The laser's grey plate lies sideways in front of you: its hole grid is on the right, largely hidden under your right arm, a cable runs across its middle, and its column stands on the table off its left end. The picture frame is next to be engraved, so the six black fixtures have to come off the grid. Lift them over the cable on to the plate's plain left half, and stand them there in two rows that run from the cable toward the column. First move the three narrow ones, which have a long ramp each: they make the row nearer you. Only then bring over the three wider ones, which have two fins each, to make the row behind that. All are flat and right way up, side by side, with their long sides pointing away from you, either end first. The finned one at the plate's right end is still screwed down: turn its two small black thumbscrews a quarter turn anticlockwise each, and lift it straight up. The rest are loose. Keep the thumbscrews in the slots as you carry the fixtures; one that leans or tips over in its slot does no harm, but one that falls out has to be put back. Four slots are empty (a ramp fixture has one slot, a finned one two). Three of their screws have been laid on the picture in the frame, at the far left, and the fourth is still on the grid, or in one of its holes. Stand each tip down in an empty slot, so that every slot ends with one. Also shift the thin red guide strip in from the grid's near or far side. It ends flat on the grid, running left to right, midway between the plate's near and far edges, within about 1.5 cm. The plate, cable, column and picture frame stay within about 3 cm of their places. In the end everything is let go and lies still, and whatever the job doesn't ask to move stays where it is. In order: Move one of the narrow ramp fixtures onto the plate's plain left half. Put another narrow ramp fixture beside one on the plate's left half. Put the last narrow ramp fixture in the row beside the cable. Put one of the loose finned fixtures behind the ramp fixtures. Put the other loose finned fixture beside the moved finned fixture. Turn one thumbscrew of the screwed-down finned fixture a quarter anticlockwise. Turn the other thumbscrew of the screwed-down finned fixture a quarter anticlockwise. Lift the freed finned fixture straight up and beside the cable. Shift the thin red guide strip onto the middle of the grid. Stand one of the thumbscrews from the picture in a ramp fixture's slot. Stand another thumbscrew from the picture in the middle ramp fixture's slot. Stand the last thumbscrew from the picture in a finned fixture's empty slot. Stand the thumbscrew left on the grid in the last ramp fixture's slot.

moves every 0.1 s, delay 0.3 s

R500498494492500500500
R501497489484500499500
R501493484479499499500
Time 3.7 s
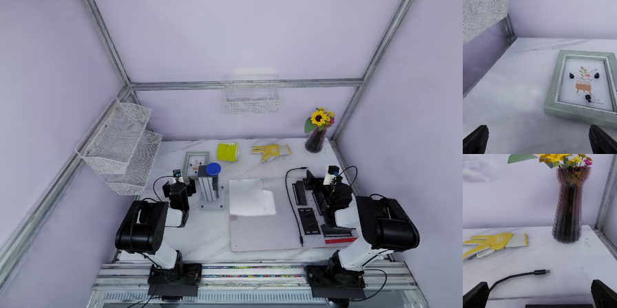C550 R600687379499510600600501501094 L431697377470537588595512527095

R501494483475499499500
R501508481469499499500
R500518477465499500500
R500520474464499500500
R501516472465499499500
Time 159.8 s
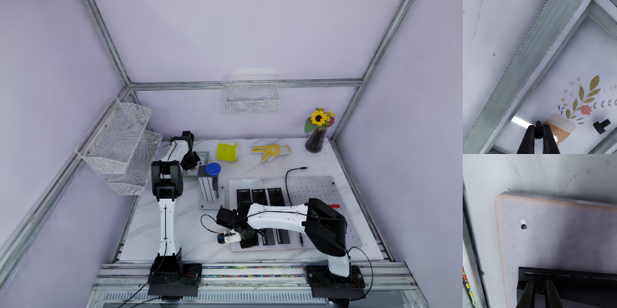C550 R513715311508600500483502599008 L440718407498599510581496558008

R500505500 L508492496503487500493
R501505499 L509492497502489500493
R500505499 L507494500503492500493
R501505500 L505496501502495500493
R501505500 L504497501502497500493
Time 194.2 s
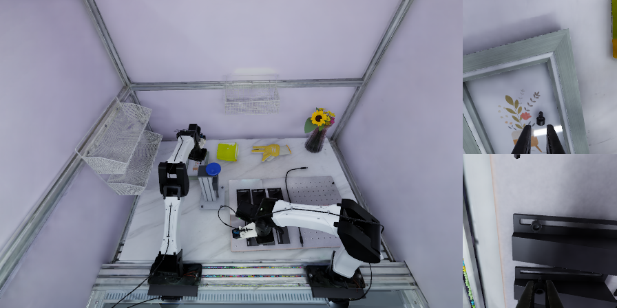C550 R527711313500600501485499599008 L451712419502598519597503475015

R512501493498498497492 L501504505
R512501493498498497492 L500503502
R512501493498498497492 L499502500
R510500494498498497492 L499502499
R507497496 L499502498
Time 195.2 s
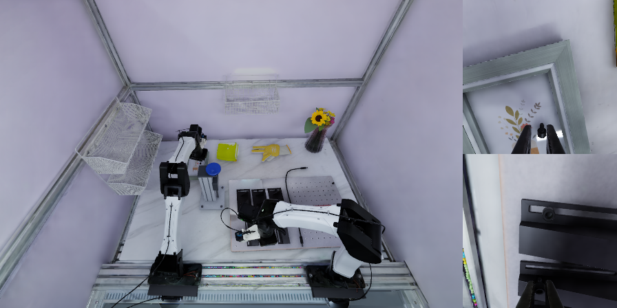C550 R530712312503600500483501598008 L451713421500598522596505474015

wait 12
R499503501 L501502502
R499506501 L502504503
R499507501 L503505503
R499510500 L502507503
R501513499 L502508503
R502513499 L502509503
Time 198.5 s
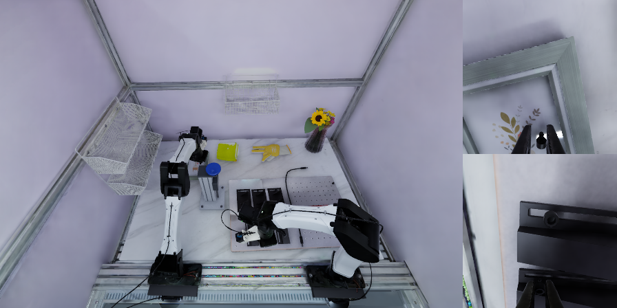C550 R530715312502600499483501598008 L451717421500598521596505474015

hold
hold
L500499501500500500485
L500499501500500500485
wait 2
L500500498
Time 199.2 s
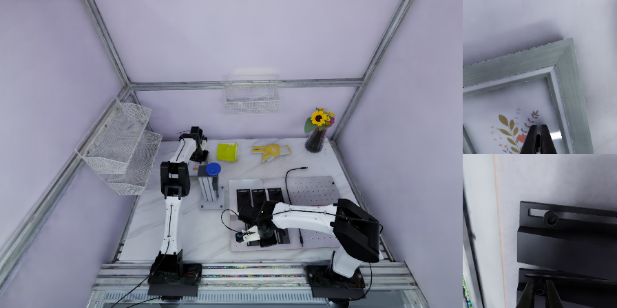C550 R530715312502600499483501598008 L452717421501598522596505474004

L500501498
R501503500
R501506500499500498492
R501507499
R500505500
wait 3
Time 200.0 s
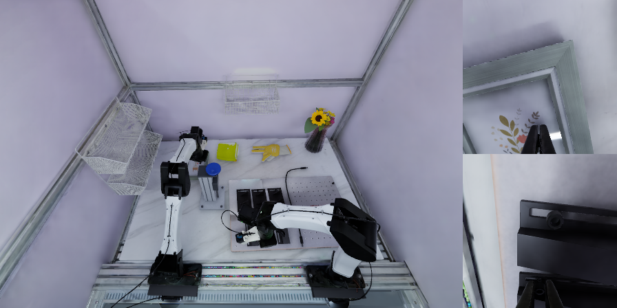C550 R530716311504600499483502598008 L452717421501598522596505474003

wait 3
R500501500500500500514
R500500500500500500508
R499498500501500501506 L500485499
R498492501 L500470498
R499492501 L500471499
R498486502502500504500 L498471489498496499498
R496480503503500506500 L496479475493493498498
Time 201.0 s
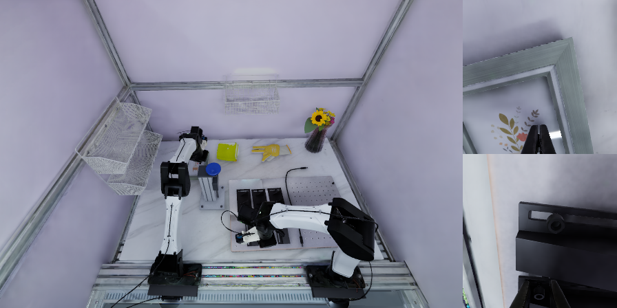C550 R530717311505600498483503598016 L452716421500598521596505474003

R492473503504502508500 L494481462491489497498
R488466504505503510500 L491477455491486497498
R487465503504503510500 L491472460494486497498
R481469504505506512517 L490469465497485496498
R476474504505508514517 L490474464497484496498
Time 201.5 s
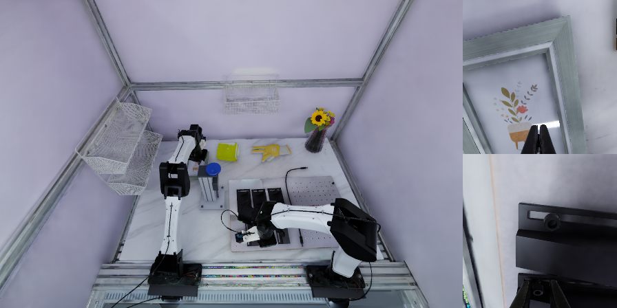C550 R530716312502600499483501599016 L451712414500599512598503479003

R474478504505509515509 L489480462495484496498
R468478505506510518500 L488481463495483495498
R464477507507510520500 L488481461495483495498
R464478506507510520500 L489482461495483495498
R463479507507511521500 L489481460495483496498
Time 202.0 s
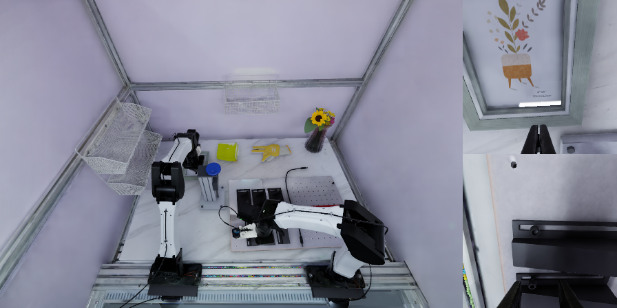C550 R524711313493600504491496599032 L449709397501600500600499494003

R463479507507512521500 L490482460495483496498
R466480507507511520500 L490483460494484496498
R465479508508512521500 L490484457493483495498
R464478509508512521500 L490485456492483495498
R465478510509512520500 L491486456492483495498
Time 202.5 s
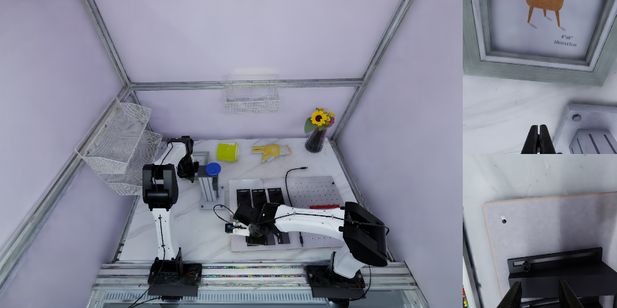C550 R514709315477597511503489599033 L445708382505599490599496513003

R464476512509512521500 L492485455492483496498
R464478512509513521500 L492486453492483496498
R466479512509513520500 L493486454492484496498
R464480512509513521500 L498486453491483495498
R462482513509514522500 L504487453490482495498
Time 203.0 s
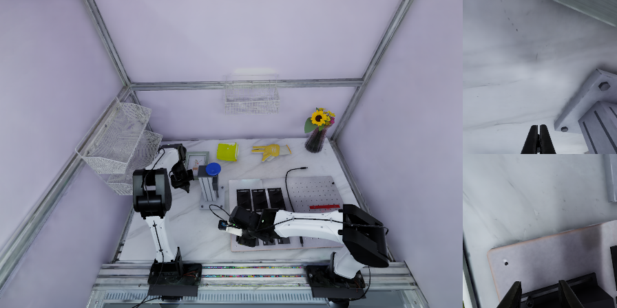C550 R502707316461589521519485597033 L441707364512597480594495533003

R467484513508513519500 L507488457490484495498
R466482513508514520500 L515487458490484495498
R464479513508514521500 L521487459490483495498
R466478513508513521500 L523487460490484496498
R462477513509515523500 L526491461490484496498
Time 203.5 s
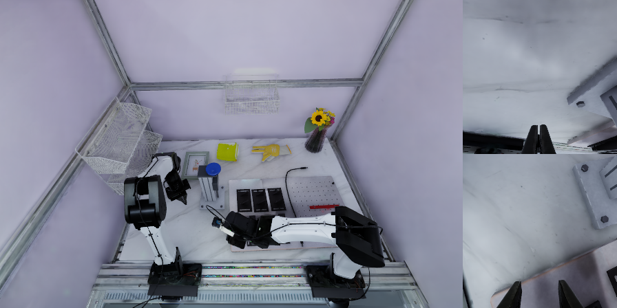C550 R491706318449580532533483593033 L441706349520594472587497550003

R458475515510517525500 L528495462490485496498
R453473516511518528500 L523499468492487496498
R450468517511519530500 L517501479495490497498
R450460519511519532500 L510498490498493498498
R453456518511518532500 L506496495500495499498
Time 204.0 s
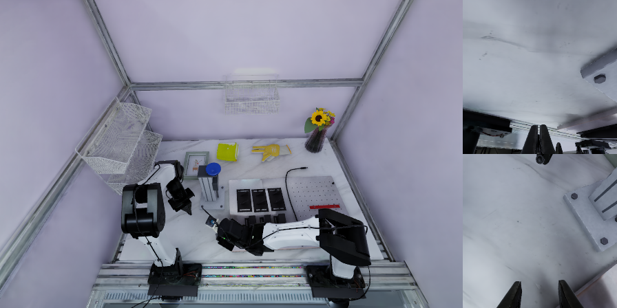C550 R480708319442568545548483586033 L449706334528589464578501563003

R462458516509516528500 L504494496500497499498
R469463516507513524500 L503493495
R475468515506511520500 L503493494
R478471514505509517500 L502493494
R481473512505508515500 L502494494
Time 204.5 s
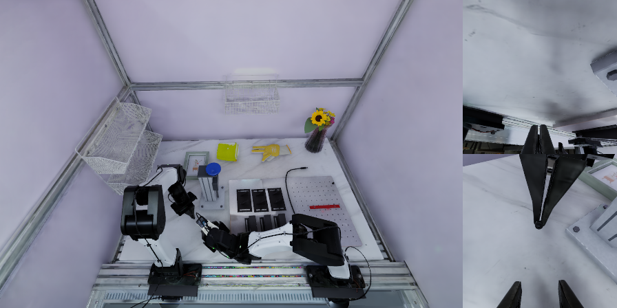C550 R467706323437551559562488577033 L451707333530588464574502567003

R483474510505507514500 L501496494
R487474508504506513500 L501497495
R488476507503505511500 L500499496
R488477507503505511500 L500499498
R487479508503505510500
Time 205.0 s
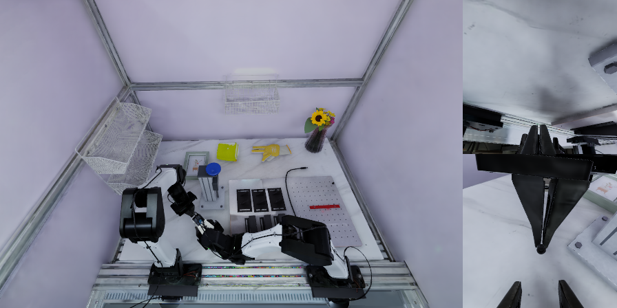C550 R461706326436542565568491573033 L452706332532588465574501568003

R489480508503504510500
R492479507503504509500
R493477506502504509500
R493476506502504509500
R494476506502504509500
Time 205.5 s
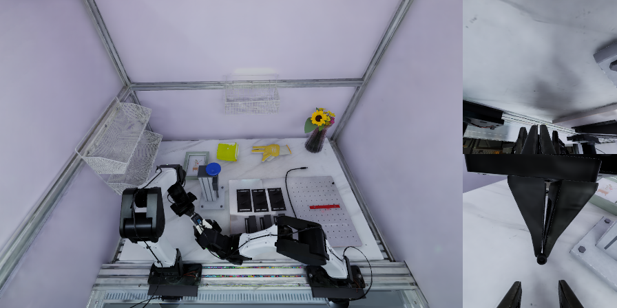C550 R459707327436541566569492572033 L452706332532588464574501568003

R494476506503504508500
R495479505502503507500
R497484504502502505500
R499490502501501503500
R500493501
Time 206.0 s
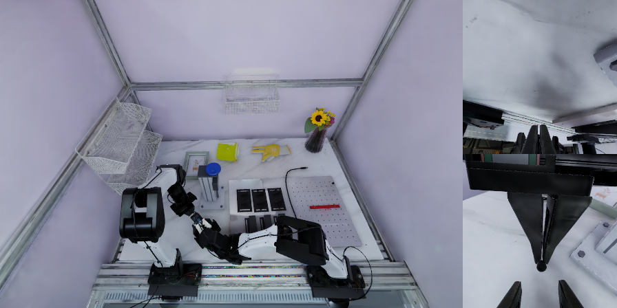C550 R458703328436537568571494570033 L452706332532588464574501568003

R500495500
R500496499
R500496499
R500496499
R500496499
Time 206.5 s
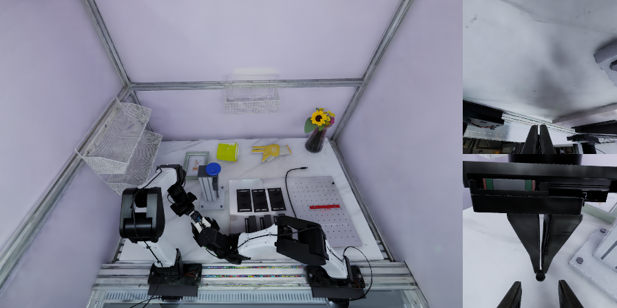C550 R457702329436535569572495569033 L452706332532588464574501568003

R500496499
R500496499
R500496500
R500497499
hold
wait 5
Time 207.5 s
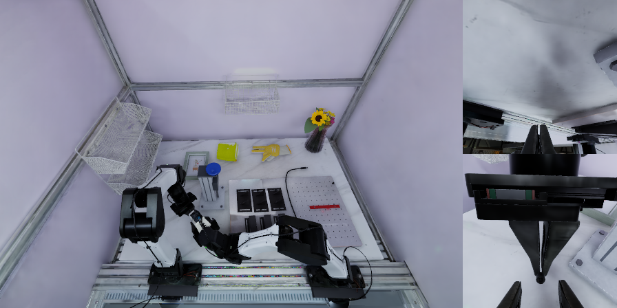C550 R457701329436534569572496569033 L452706332532588464574501568003

hold
R500503502500500500494
R500503504500500500494
R498505505
R496507507
R496507506
R494509506
R494513507
R494515507
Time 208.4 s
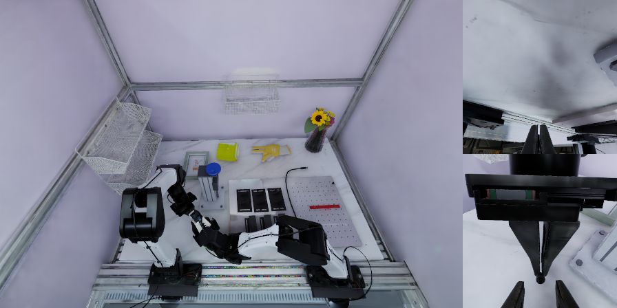C550 R457700329436534569572496569027 L452706332532588464574501568003

R495517506
R497519505
R497519504
R497518504
R497518504
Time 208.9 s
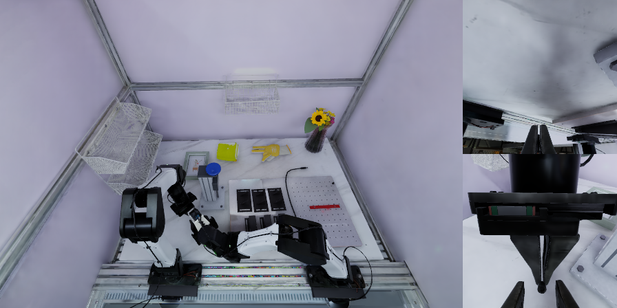C550 R456699330435532569572497569027 L452706332532588464574501568003

R499516503
R500509502
hold
R499498500
hold
